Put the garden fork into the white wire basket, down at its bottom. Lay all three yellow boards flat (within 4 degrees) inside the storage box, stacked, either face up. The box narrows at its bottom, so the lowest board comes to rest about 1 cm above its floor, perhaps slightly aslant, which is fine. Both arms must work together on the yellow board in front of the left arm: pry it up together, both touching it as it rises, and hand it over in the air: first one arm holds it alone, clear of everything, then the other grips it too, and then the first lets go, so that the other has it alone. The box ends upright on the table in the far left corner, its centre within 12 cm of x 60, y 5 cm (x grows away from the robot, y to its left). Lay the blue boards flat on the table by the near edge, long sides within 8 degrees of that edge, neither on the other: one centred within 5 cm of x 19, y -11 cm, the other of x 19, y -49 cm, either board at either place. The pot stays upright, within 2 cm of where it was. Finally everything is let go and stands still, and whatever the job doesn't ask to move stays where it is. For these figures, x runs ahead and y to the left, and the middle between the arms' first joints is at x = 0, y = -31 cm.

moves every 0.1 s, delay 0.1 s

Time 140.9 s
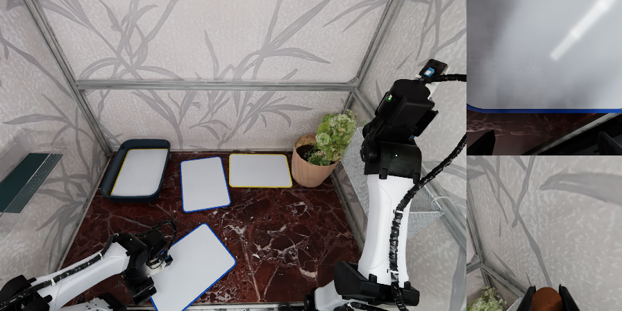C546 R610572371578494562562501422021 L425715304485598487564500423084

R500502500
R500502500
R500502500
R500502500
R500502500
R500502500
R500502500
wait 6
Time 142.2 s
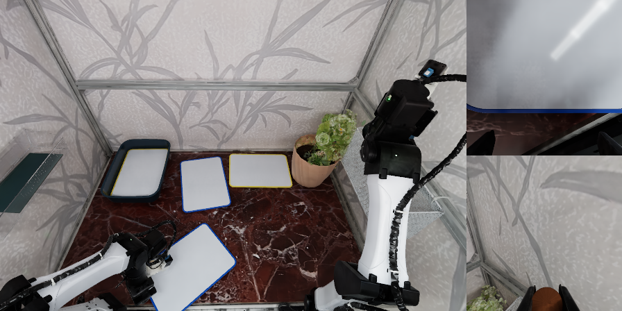C546 R610573371578495562563501422021 L425715304485598487564500423084

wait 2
R502513501499502502490
R504526504498503503490
R506534506497505505490
R508533507499506505490
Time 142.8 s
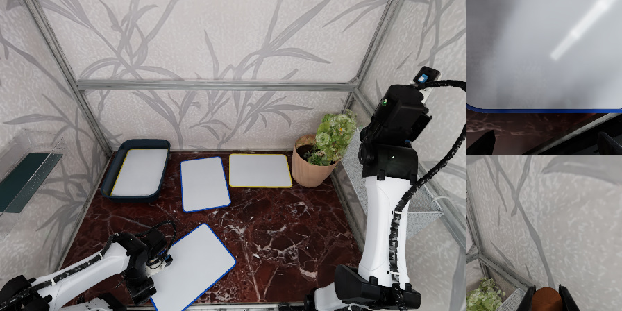C546 R610581373578501562562498422021 L425715304485598487564500423084

R510530506500509506490
R511529504500511507490
R512527503500514509490
R513534507498515510490
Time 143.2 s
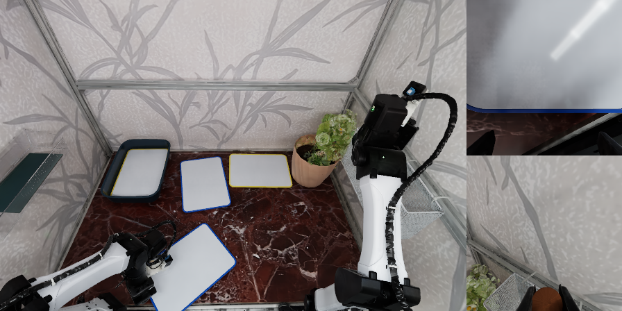C546 R613591374582508556556500417021 L425715304485598487564500423084

R513540510495515511490
R513540509494514510490
R511533504496512509490
R509528500498511507490
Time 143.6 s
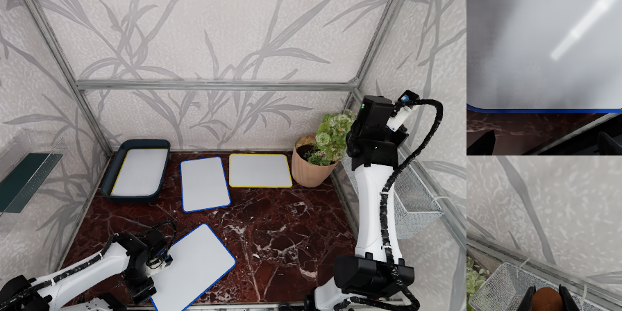C546 R616602378586519547548500412021 L425715304485598487564500423084

R509525498499511506490
R510525498499511505490
R511528500497510506490
R511531502496510506490
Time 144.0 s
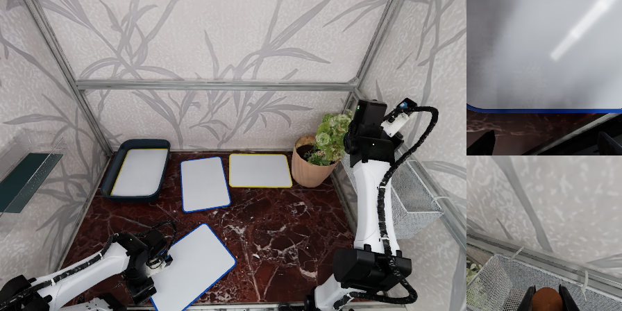C546 R618610378588527540541503409021 L425715304485598487564500423084

R510531502495510505490
R509526502496509504490
R507521500497508503490
R505514500498506502490
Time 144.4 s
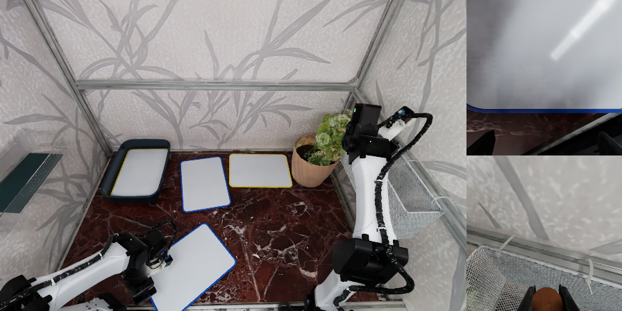C546 R621618379588533533534503406021 L425715304485598487564500423084

R504512500498505501490
R504513501497504501490
R504514502496504502490
R505517503496504502490
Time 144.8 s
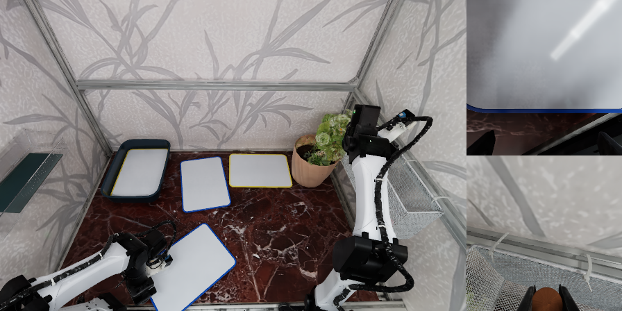C546 R621620378589534531531505405021 L425715304485598487564500423084

R505518504495504502490
R504514503496504501490
R503511502497503501490
R502508502497502500490
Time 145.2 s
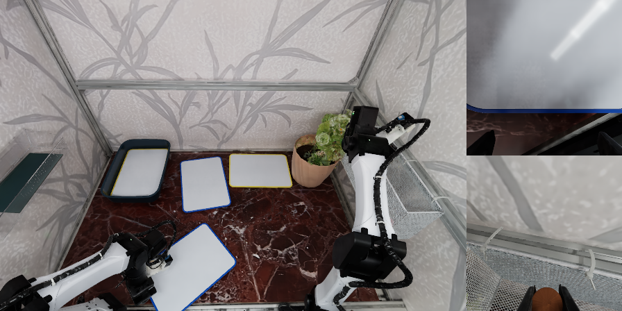C546 R622623379589537528529504404021 L425715304485598487564500423084

R501506502497502500490
R501506502497502500490
R501506502497501500490
R501505503496501500490
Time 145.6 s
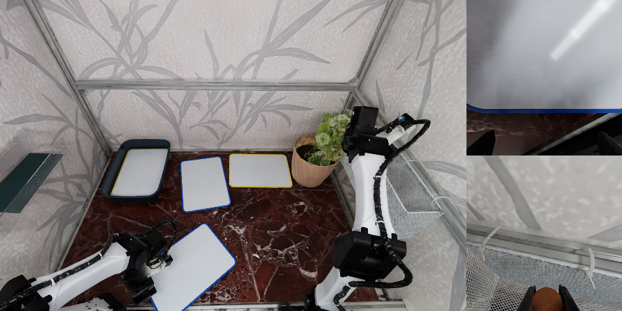C546 R622624378589537528528504404021 L425715304485598487564500423084

R501504503497501499490
R501502502
hold
R500497498
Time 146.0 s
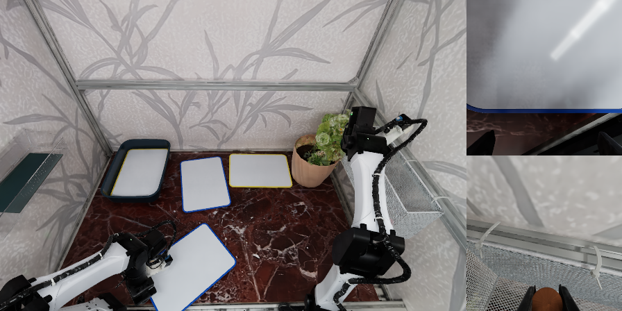C546 R623625379588538526528501404021 L425715304485598487564500423084

R500497498
R500498498
R501498498
R501498499
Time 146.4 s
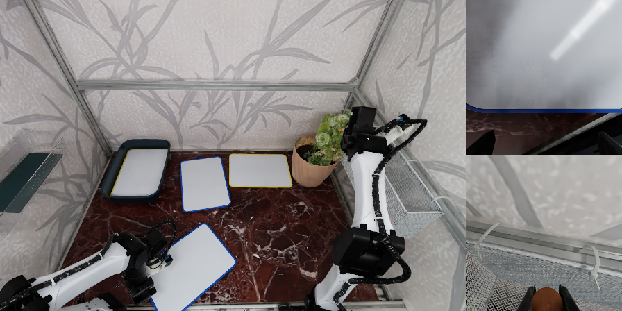C546 R623625379589538525527501404021 L425715304485598487564500423084

hold
hold
R500499500500500500507 L497500503501500500491
L494500506501500500491
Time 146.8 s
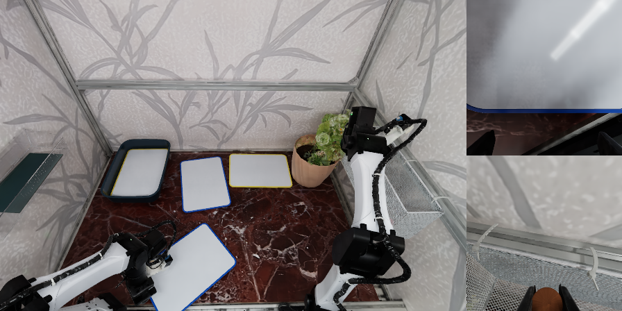C546 R623625379589538525527501404021 L425715304485598487564500423081

R500499500500500500514 L493504507501501500489
R500499500500500500514 L493507508501501500494
R495497499500500500519 L495511506
R490495498500499500511 L496514504
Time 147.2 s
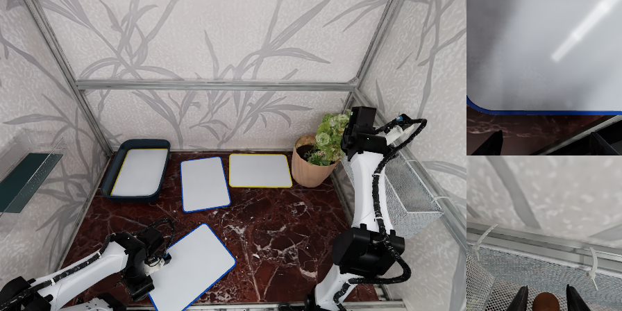C546 R623625379589537525527501404039 L424716306485598488564500423071

R479491495500499501506 L497514503
R468487492 L499513503
R462484488 L499510504
R462488485 L499508503
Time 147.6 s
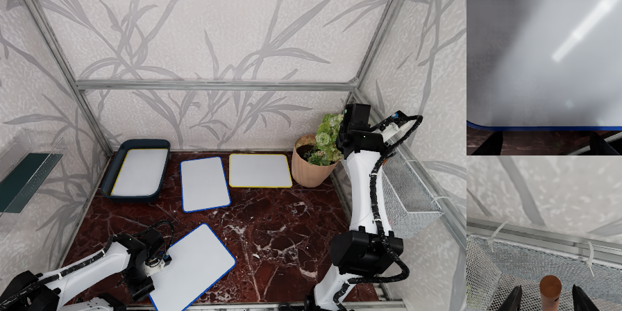C546 R615619378589536529529503404044 L423719306485598488563500422071

R465499484495500501500 L499505502
R467507485491497501500 L499505502
R468516485487491501500 L500505504
R469518484485486500500 L501505505
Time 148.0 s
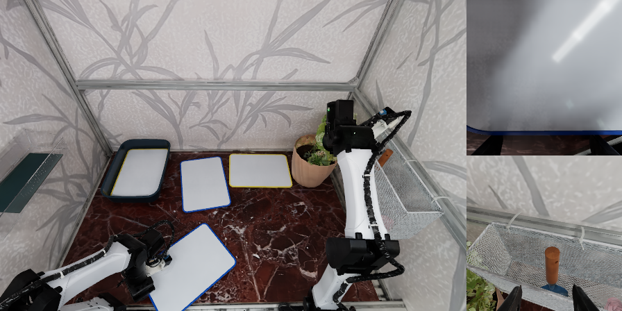C546 R603618375587537532534500406044 L423719306485598488563500422071

R471521482484482500500 L505505511500502500500
R473520484485478500500 L510505516501503500500
R475525491486476501500 L514505521501505500500
R476530496486475501500 L518505527503505498500
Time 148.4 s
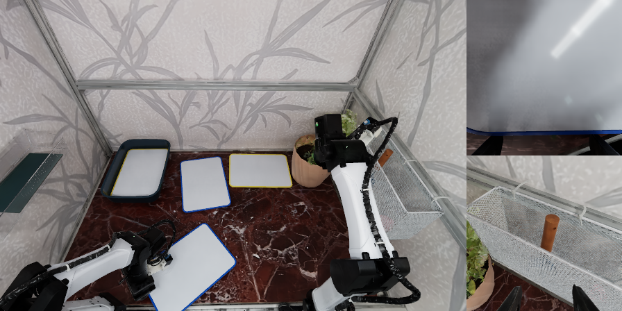C546 R596625368582541540549485414044 L423719306481597483562498422070

R477534501486474502500 L523505533506506496500
R477536503485473502500 L527505538508506494500
R479537504486473502500 L531505541508507494500
R480537504486472502500 L532504542507508493500
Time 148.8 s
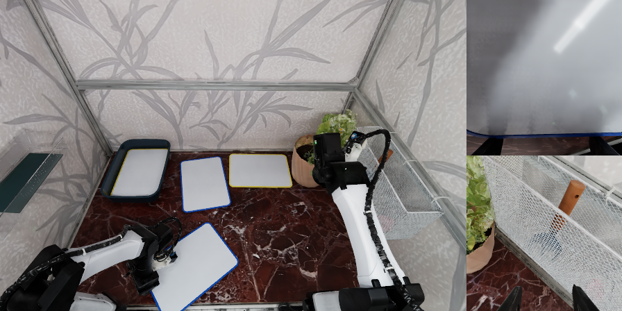C546 R591636365572548550566472430044 L427719312478596483558499419070

R481537504486472502500 L532504540506509494500
R483537505487472502500 L531504536505509494500
R485538504487472502500 L530504532504508495500
R486539504487472502500 L528504529504507495500
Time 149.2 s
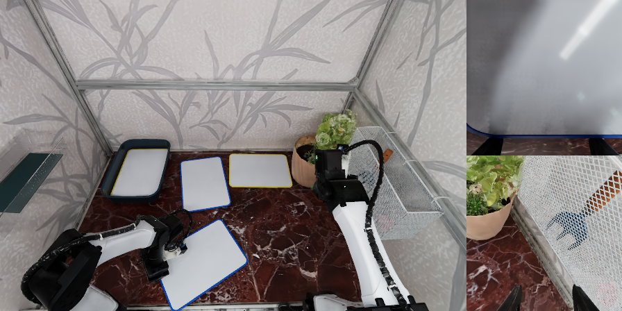C546 R587648363559557557580463453044 L434719321478597487551500414070

R486538504487471502500 L528504528504506495500
R485538505487471502500 L527504526503506495500
R486538504487471502500 L527504526503505496500
R485538504487471503500 L527504525503505496500
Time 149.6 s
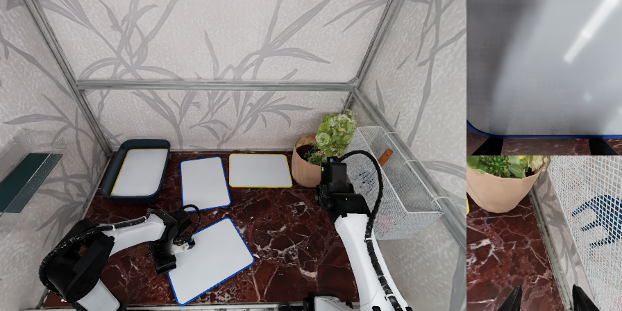C546 R586661361546566559588458479044 L439719327478597489546500411070

R486538503487471503500 L521504519503504496500
R486538503487470503500 L515504514503502496500
R487526504492477503500 L510504510502501497500
R487525504493478503500 L505497507502500497500
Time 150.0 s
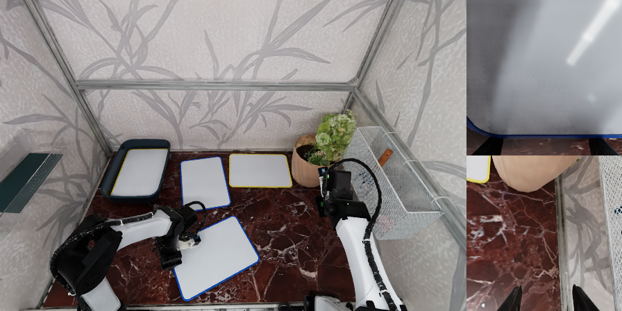C546 R586672360533575558590457505044 L442719329479597490544500410070

R488525504493479503500 L501491505502500497500
R490528503492480503500 L497487503502500497500
R490522503493485503500 L498487502502501497500
R489519503495486504500 L496488501
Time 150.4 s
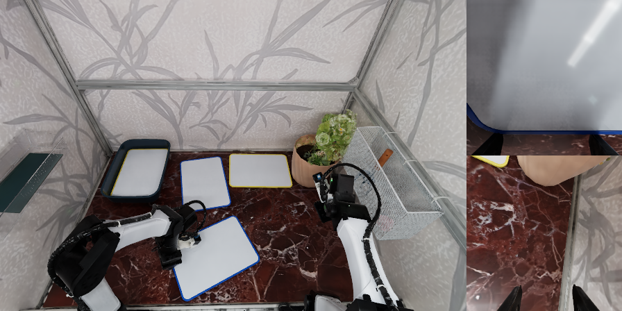C546 R585677360526578556588457519044 L443718330481598492543501410070

R490517502496488504500 L495492499
R492518501495489504500 L495494498
R492518501495490504500 L496493498
R492518501495490504500 L496493499
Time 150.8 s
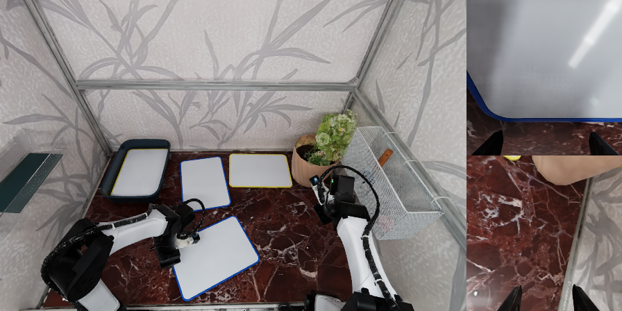C546 R585680360521581555586458528044 L442716330481598493542502409070

R492517500495490504500 L496493499
R492517500495490505500 L495494499
R492515500496492505500 L496494499
R491512500497494505500 L497495500
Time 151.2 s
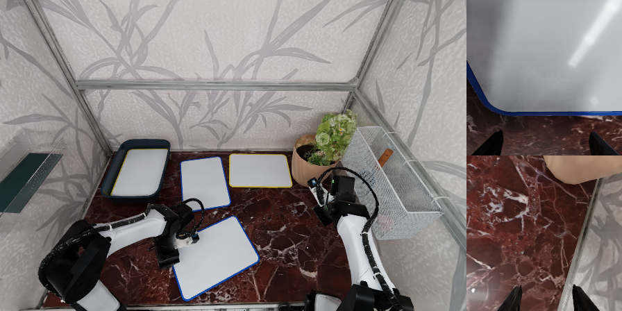C546 R585683360518583553584459536044 L441715330481598493542502409070

R491509500498495505500 L497496500
R491508500499496505500 L498497500
R492508500499496505500 L498497500
R492508500499497505500 L499497500
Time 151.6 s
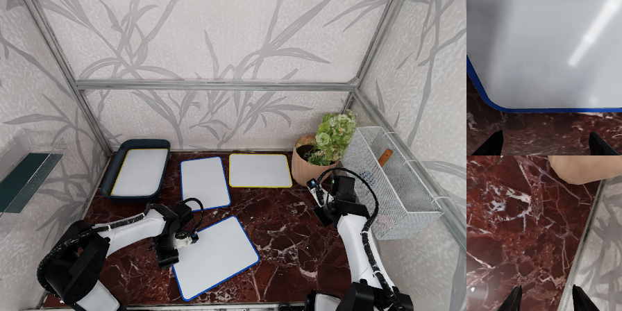C546 R584684360516583553583459538044 L441714329481598492543501410070

R493507499499498504500 L500497500
R495504500499499503500
R498502500
hold
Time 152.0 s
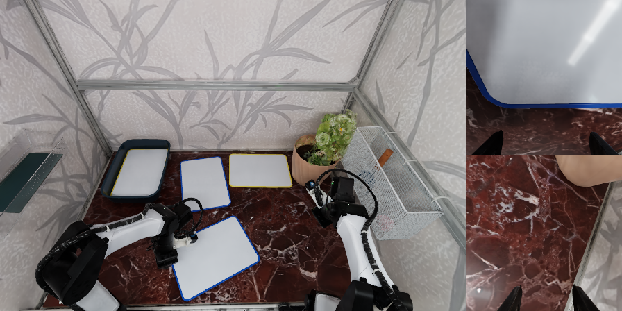C546 R583686360513584552584463540044 L440714329481598492543501410070

L501499502
hold
hold
hold
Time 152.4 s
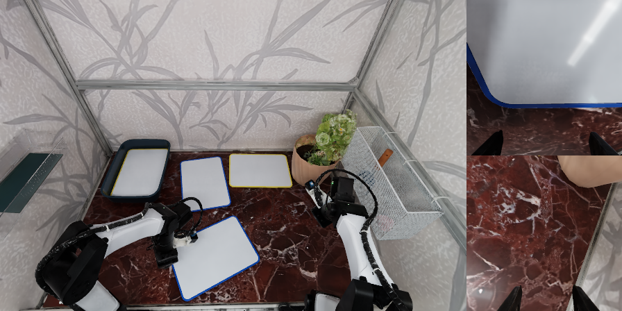C546 R582686360512585552584463541044 L441714329482598492543501410070

hold
L515496502502500497500
L529492505503500494500
L539489507504500491500
L545491506504499490505
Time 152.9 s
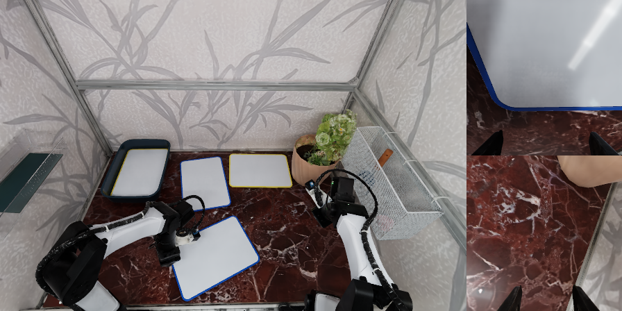C546 R582686360512585552584463540044 L447711332487599496541502409070

L545495504503497491505
L544499504503497491500
L547502506503496491500
L548504508503496490500
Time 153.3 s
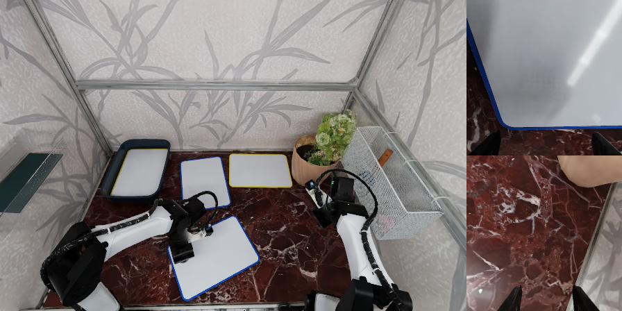C546 R582686360512585552584463540044 L460707333497600500541502409074

L549505509504496490500
L551505509504497489506
L552505509504497489506
L552506510504497489500
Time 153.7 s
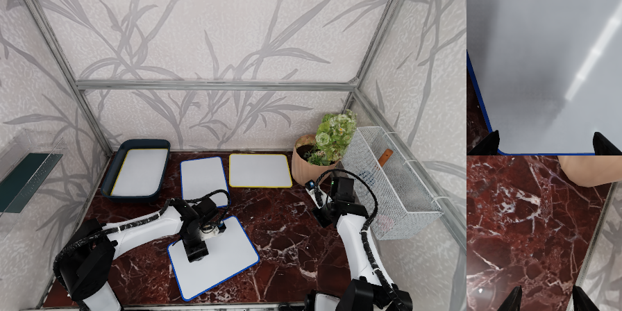C546 R582686360512585552584463540044 L473706335506600504541501409080

L553506511505497489500
L553507511505497488500
L553507510505497488500
L554507511505497488505
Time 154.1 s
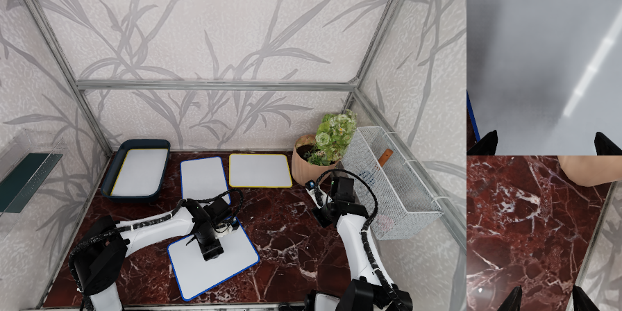C546 R583686360512585552584463540044 L487706338515598509542501409080

L556508511505497488505
L555508511505497488500
L555509511505497487500
L554510511505497487500
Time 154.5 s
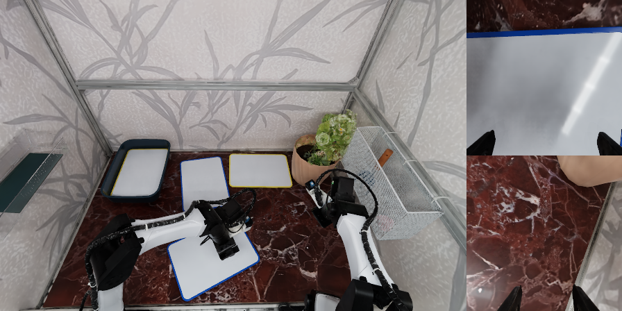C546 R583686360512585552584463540044 L500707341525596513543502410084

L553511511505497487500
L542510508504498490500
L537510507504498491500
L533509507504498491500
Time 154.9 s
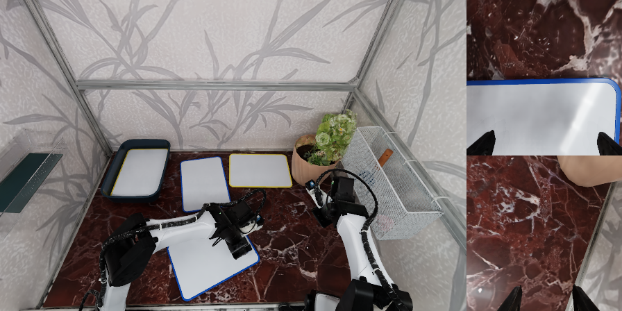C546 R583686360512585552584463540044 L511709343532593517543501410084

L533510507504498492500
L530511506503498492500
L527510505503498493500
L524509505503498494500
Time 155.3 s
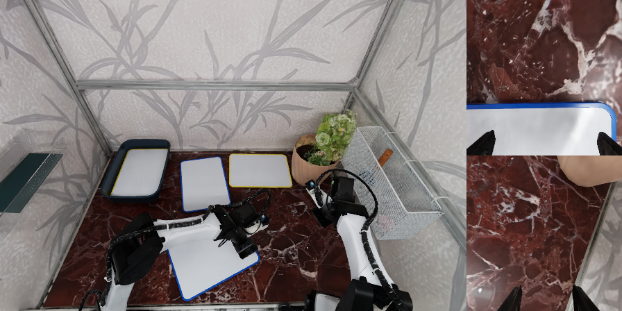C546 R583686360512585552584463540044 L516710344537591519544501410084

L523508505503498494500
L523508504503499494500
L522509504503499495500
L520509504503499495500
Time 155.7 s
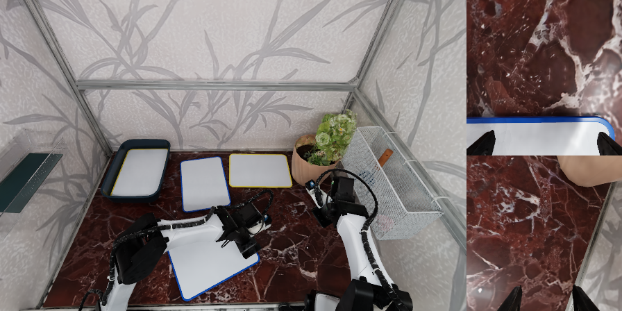C546 R583686360512585552584463540044 L519711344539590520544501410084

L518508503502498496500
L514507502502498496500
L513507502502498497500
L512508502501499497500
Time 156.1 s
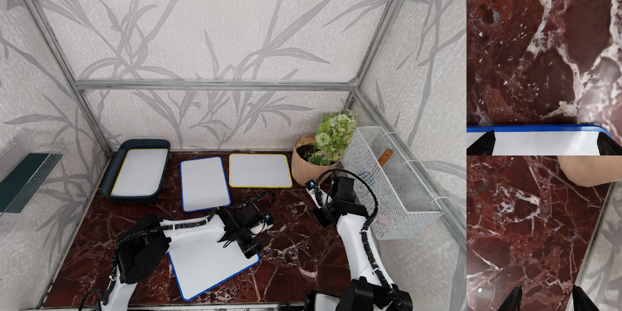C546 R583686360512585552584463540044 L521711345541589521544500410084

L511508501
L510507501
L507503501
L505499502
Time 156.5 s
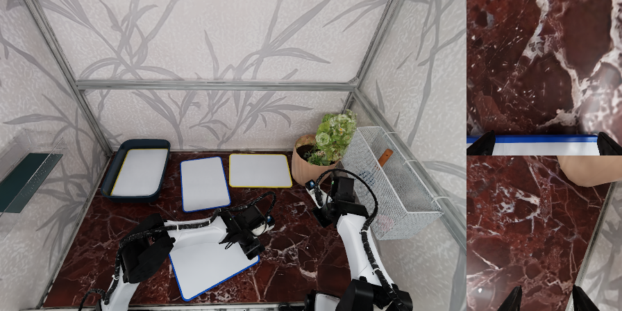C546 R583686360512585552584463540044 L524713345542588521545500411084

L502498502
hold
hold
L498501500
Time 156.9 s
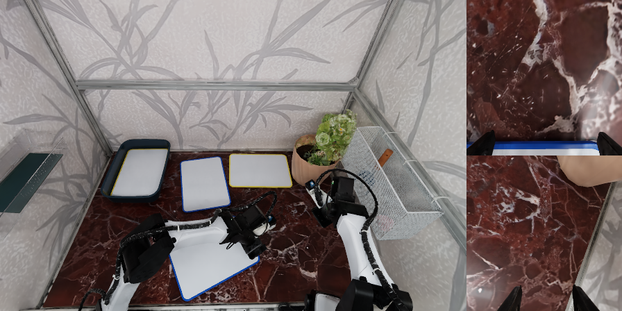C546 R583686360512585552584463540044 L525712345543588521545500411084

L498502500
L498501500
L498501500
L498501500
L498501500
L498501500
L498501499
L499501499
L499501499
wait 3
